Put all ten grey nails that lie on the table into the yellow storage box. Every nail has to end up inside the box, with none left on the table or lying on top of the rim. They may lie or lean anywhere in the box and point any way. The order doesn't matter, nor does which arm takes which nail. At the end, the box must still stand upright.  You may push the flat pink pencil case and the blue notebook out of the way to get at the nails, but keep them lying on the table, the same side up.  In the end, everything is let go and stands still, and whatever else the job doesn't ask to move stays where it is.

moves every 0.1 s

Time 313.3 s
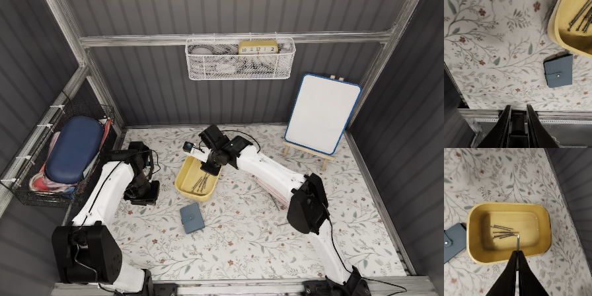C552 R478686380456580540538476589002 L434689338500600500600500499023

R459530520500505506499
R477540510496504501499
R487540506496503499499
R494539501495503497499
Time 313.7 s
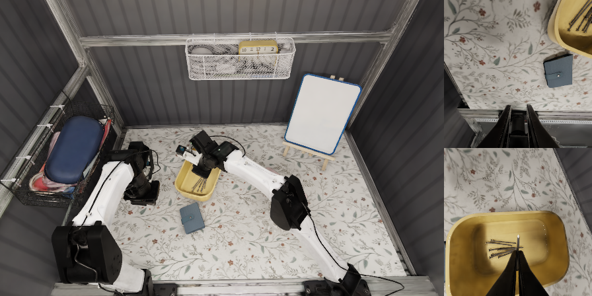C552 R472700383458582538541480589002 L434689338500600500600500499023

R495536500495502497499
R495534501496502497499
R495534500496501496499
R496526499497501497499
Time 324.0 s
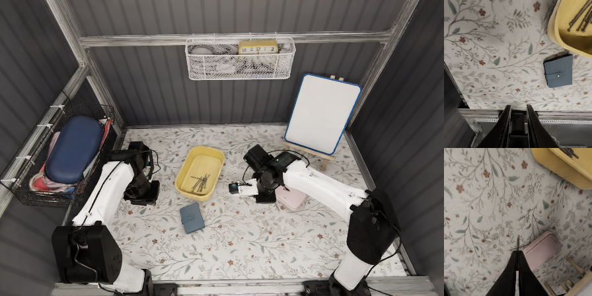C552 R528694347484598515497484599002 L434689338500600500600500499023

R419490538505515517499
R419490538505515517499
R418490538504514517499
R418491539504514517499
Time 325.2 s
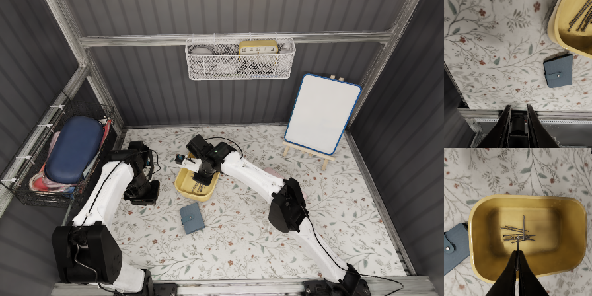C552 R475700373466590528534484593002 L434689338500600500600500499023

R494548504495504496499
R495540502497503497499
R496533502498502498499
R496524502
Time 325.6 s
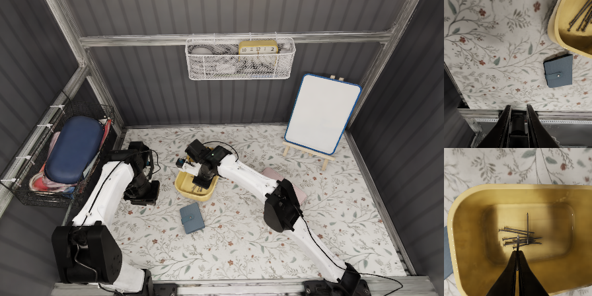C552 R474709374470592525537487592002 L434689338500600500600500499023

R495521502
R495521502
R495521502
R495521502
R495521502
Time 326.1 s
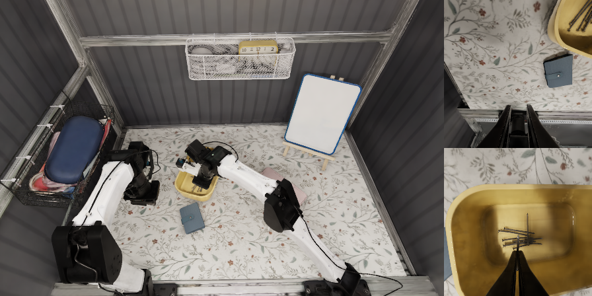C552 R474710374470592525537487592002 L434689338500600500600500499023

R496519502
R497514501
R498506501
hold
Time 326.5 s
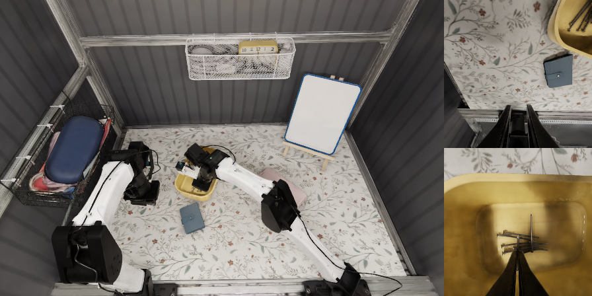C552 R473715374471592525537487592002 L434689338500600500600500499023

R499497501
R500498500
R501498500
hold
R501498500
R501498500
R501498500
R501498500
R501498500
R501497500500500500527
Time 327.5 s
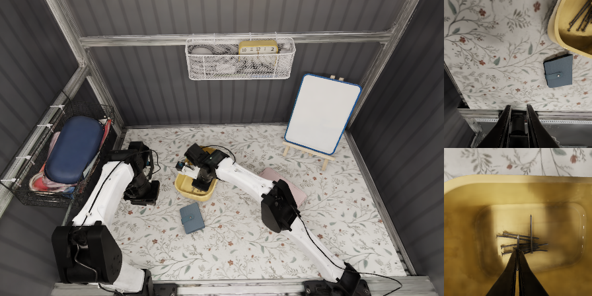C552 R473715374471592525537487592005 L434689338500600500600500499023

R500496500500500500527
R500490500500500501519
R500485500501501502500
R500467501502503505500
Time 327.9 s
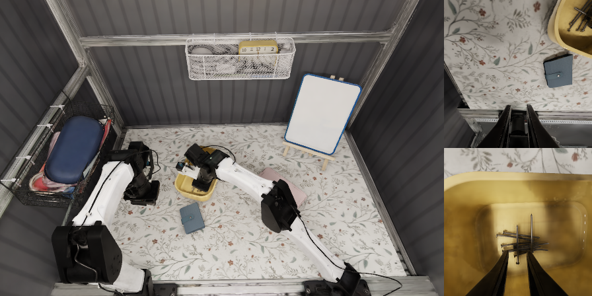C552 R474715374471592525537487592028 L434689338500600500600500499023

R500449501503505508500
R510431498503508509500
R520418495502511511500
R542428489497516508500
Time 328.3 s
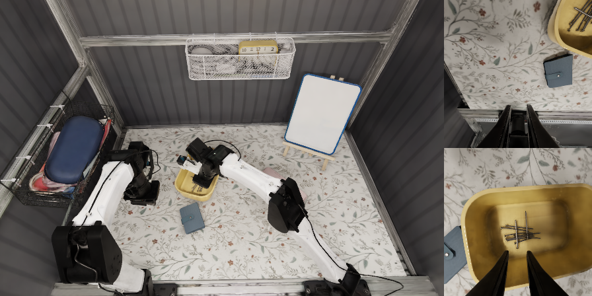C552 R477701371468591527544489589028 L434689338500600500600500499023

R558444486492521505500
R572470484487524501500
R578487484484525498500
R581497479483525496500
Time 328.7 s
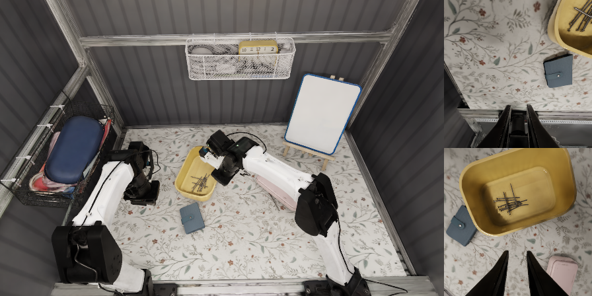C552 R499693366476594523563497577028 L434689338500600500600500499023

R579497476483525495500
R578494473484525495500
R577492474486525495500
R577495473487525494500
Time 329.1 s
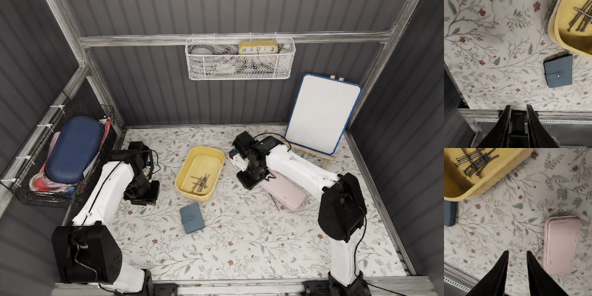C552 R524695358488599513581502558028 L434689338500600500600500499023

R576500472487525493500
R562514476488522493500
R549527481490520493500
R528536488494514495500
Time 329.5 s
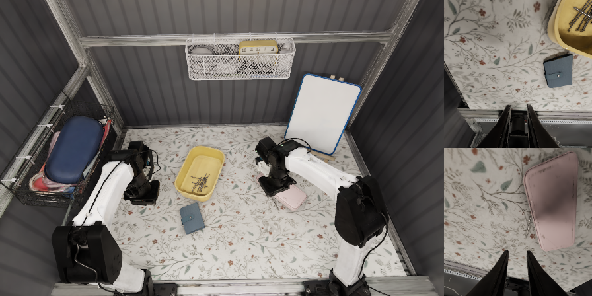C552 R543699351497600502592502540028 L434689338500600500600500499023

R513540496498510497500
R502534504502506499500
R499532507502504500500
R499529507
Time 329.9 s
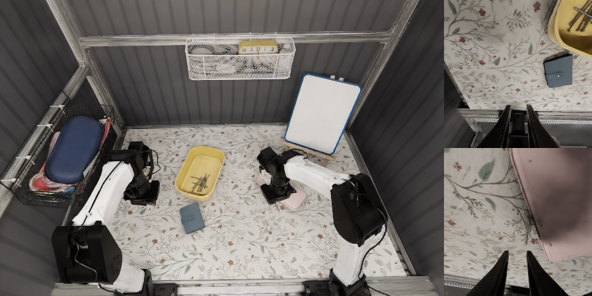C552 R546712349499600499595501532028 L434689338500600500600500499023

R500527505
R504522505
R508518506
R513512507
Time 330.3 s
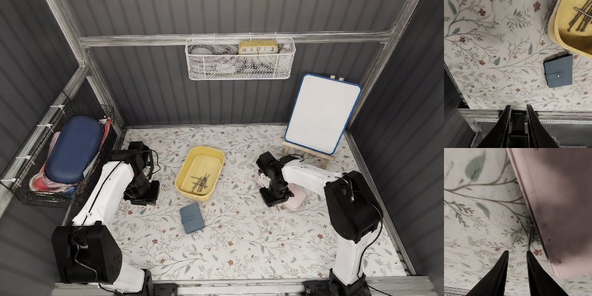C552 R546718349499600500595501532028 L434689338500600500600500499023

R518508508
R521505508
R522504506
R520504504
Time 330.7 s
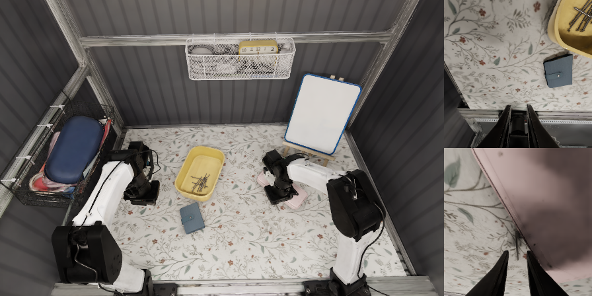C552 R551719352498600501596501530028 L434689338500600500600500499023

R518503503
R510502500
R502502498
R496502495
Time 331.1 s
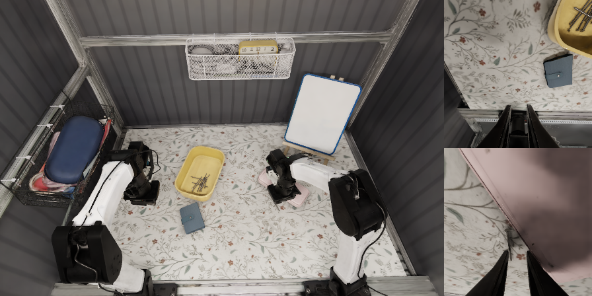C552 R553719353499600501595501530028 L434689338500600500600500499023

R493501494
R492501494
R493502495
R498501496
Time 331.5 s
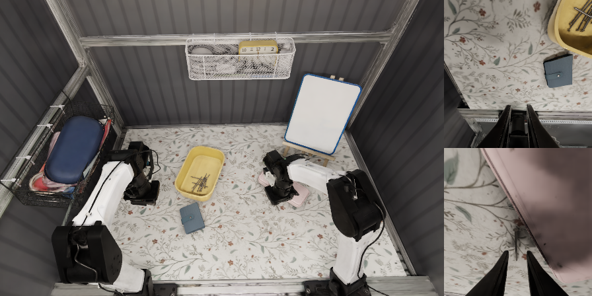C552 R551719352498600501595501532028 L434689338500600500600500499023

R500501498
R501502498
R501502498
R501501498
R501501498
R501501498
R501502498
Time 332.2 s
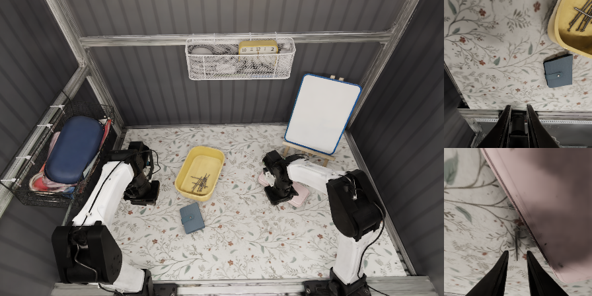C552 R551720352499600501595501531028 L434689338500600500600500499023

R501501498
hold
hold
hold
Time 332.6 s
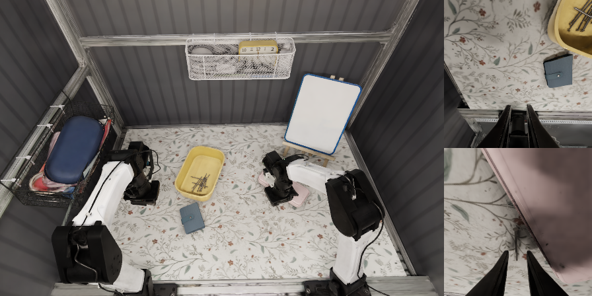C552 R551720351500600500595500531028 L434689338500600500600500499023

hold
hold
R499499502
R499499502
hold
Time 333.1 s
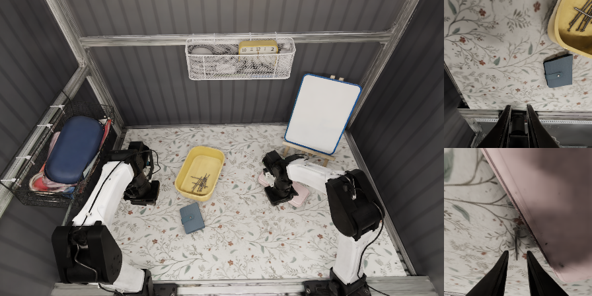C552 R551720351500600500595500531028 L434689338500600500600500499023

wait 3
R499505501500498500500
R498509501501495500500
R498512501501495500500
R498514502501496501500
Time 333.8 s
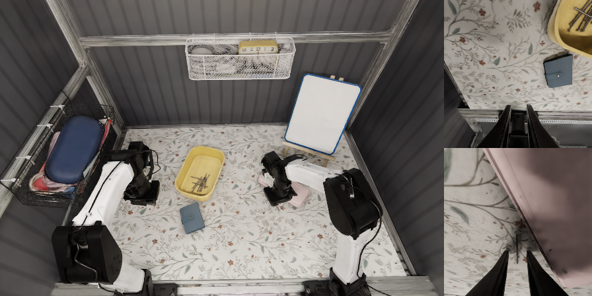C552 R550721352500600500595500532028 L434689338500600500600500499023

R499512500
R501509499
R501508499
R501508498
R501508499
R501508499
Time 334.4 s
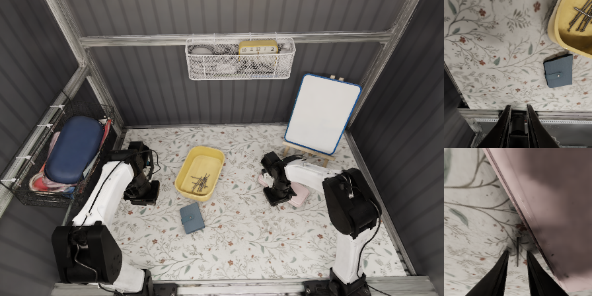C552 R550722352500600500594500533028 L434689338500600500600500499023

R501508499500498500472
R501508499500498500472
R501508498500498500489
R501508497
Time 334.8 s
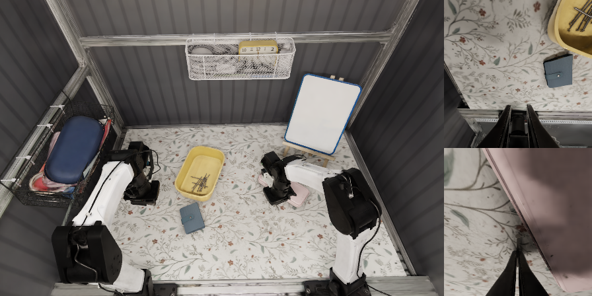C552 R550722353500600501594500534002 L434689338500600500600500499023

R502508496
R502508496
R502502496
R502495496499498501499
R499477497501495502499
R495459499503493503498
R482442505506489506499
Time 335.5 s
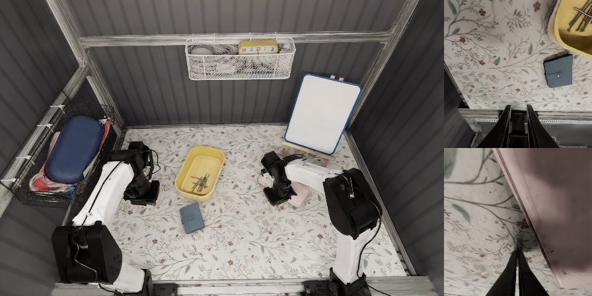C552 R550721352500600499593500537002 L434689338500600500600500499023

R468427514510486509499
R448432521514483512498
R437444521514482513499
R430458521514481513499
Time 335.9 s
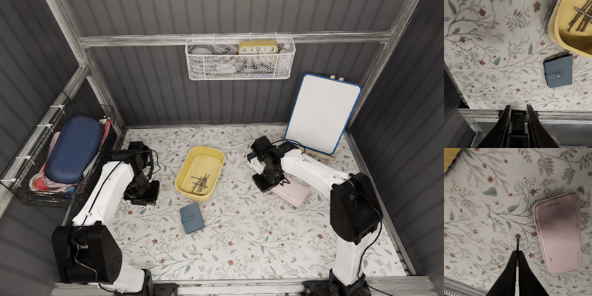C552 R534701361489598515585502553002 L434689338500600500600500499023

R426467524514481512498
R425475528514482511498
R423476531516482512498
R421472533518482512498
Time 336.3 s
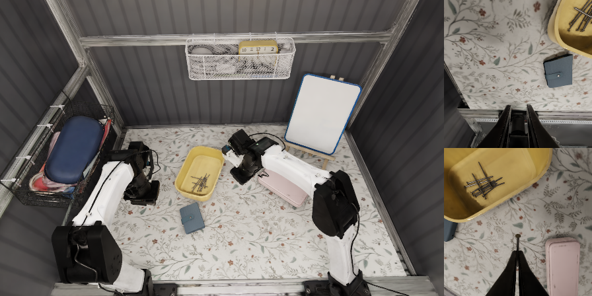C552 R511696369477594524573500568002 L434689338500600500600500499023

R420468534520482513499
R420469535521483512498
R422473534521483510499
R434491530518484506498
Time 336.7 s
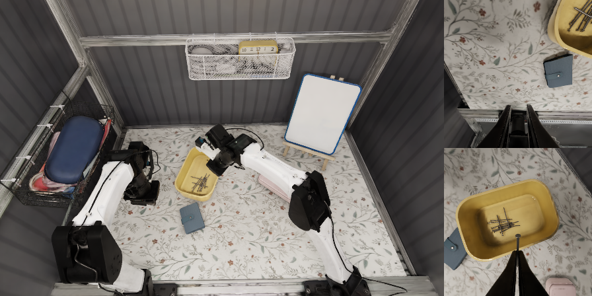C552 R489691379464587535561494579002 L434689338500600500600500499023

R445508526515486502499
R467524517509489498498
R480530513505492496498
R492530507502494495498
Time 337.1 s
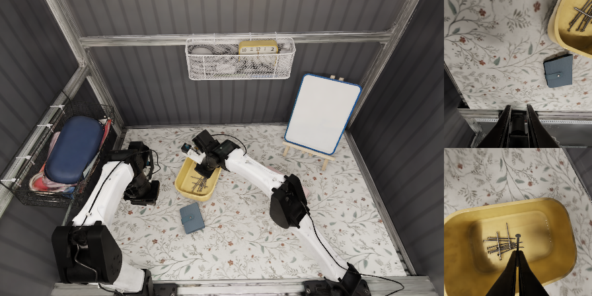C552 R476703384462585536550486586002 L434689338500600500600500499023

R494524506502495496498
R496520504501496497498
R495518504501496498498
R495511504501497499499
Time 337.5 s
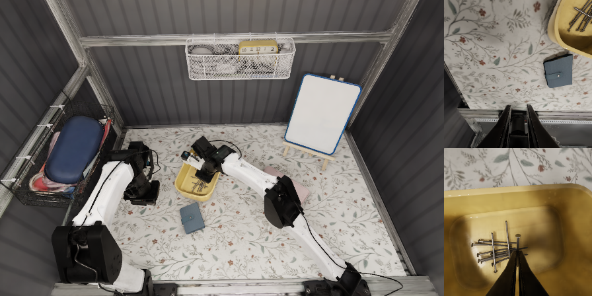C552 R476714385466588532545485588002 L434689338500600500600500499023

R496505504
R496496504
R496491504503499502498
R496490504503499502499
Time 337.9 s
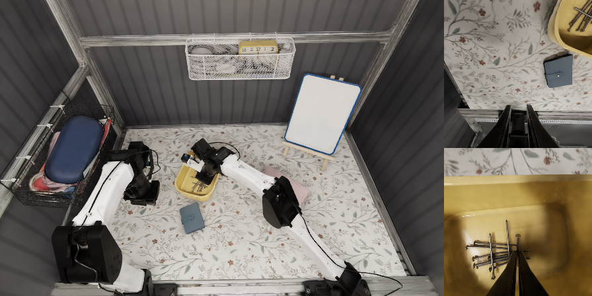C552 R476717385467589532544485589002 L434689338500600500600500499023

R496490504502499502498
R496490504502500502498
R496490504502500502498
R497493502
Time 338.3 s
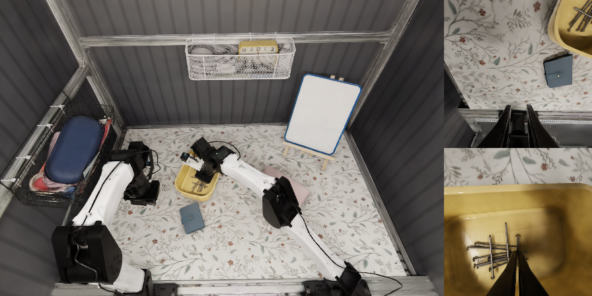C552 R475715386466588533543484589002 L434689338500600500600500499023

R499496501
R499498500
R499498501
R499498500
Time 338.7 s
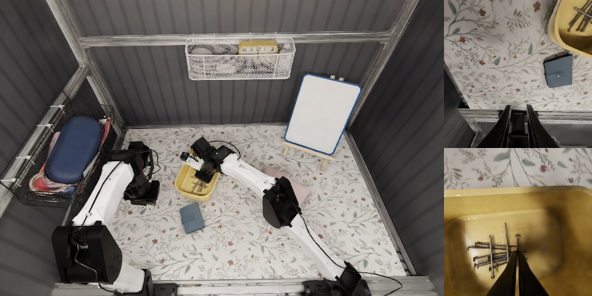C552 R475714386465588533544484589002 L434689338500600500600500499023

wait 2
R501502499
R500502499
R501502499
hold
R500502499
R500501499500500500523
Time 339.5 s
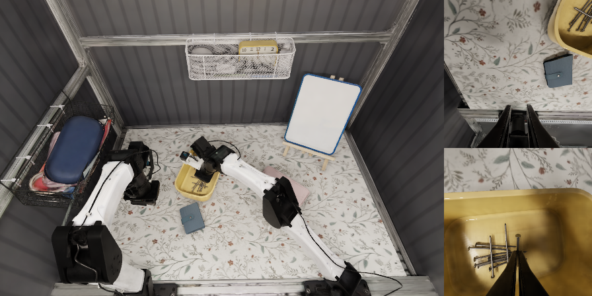C552 R474714386465587533544484588002 L434689338500600500600500499023

R500500499500500500523
R500495500501500501516
R499487501
R499470501504500504500
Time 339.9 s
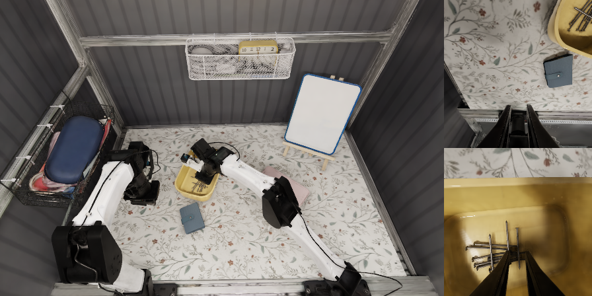C552 R475717385467589532543484589023 L434689338500600500600500499023

R498452501506500506500
R502435494506500507500
R504418490507499508500
R510420480504499505500
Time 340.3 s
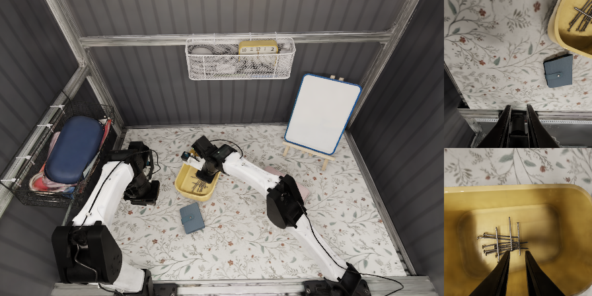C552 R477707382465588533543484589023 L434689338500600500600500499023

R516431472501498502500
R518456472498499498500
R517476474496499496500
R512486485497500498500
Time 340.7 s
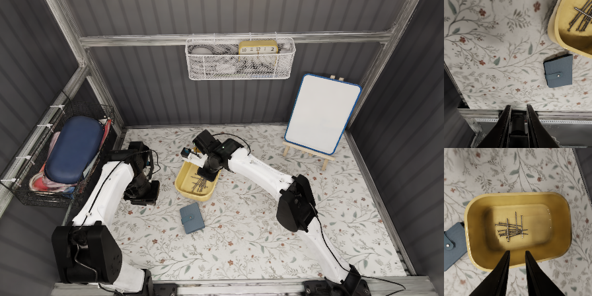C552 R480696375466589531541484590023 L434689338500600500600500499023

R509488491
R506483496
R503477499502501503500
R502476499502501503500
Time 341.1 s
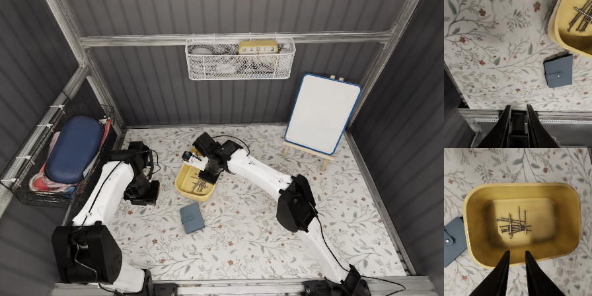C552 R481698373468590529540485590023 L434689338500600500600500499023

R502476499502501503500
R502478500502501503500
R501483501502501503500
R500491501
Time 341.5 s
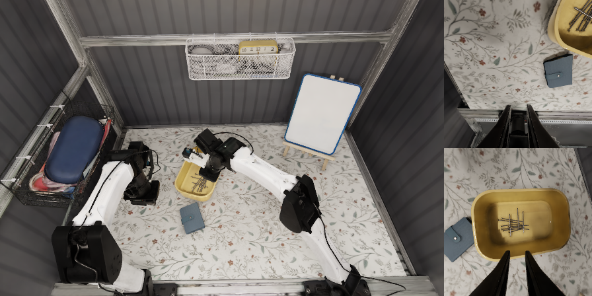C552 R482692373466589531541485590023 L434689338500600500600500499023

hold
R500505501
R500505501
R500506501
R500505501
R500505501
R499504501
R499504501
R499504501
R500504501
R500504501
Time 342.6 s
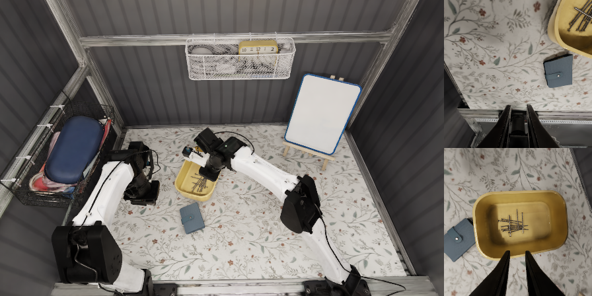C552 R482691373465588531542485590023 L434689338500600500600500499023

R500504501
R500504501
R500504501
R500503500
R500503500
R500503500
R500503500
R500503500
R500503500
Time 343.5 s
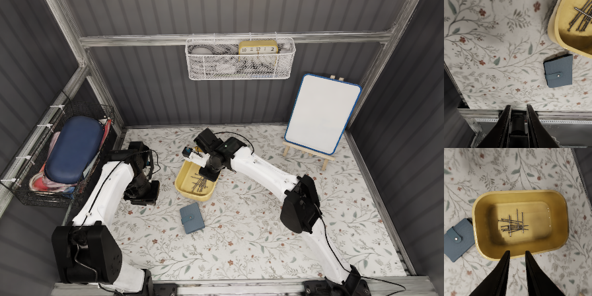C552 R482691373465588531542485590023 L434689338500600500600500499023

done
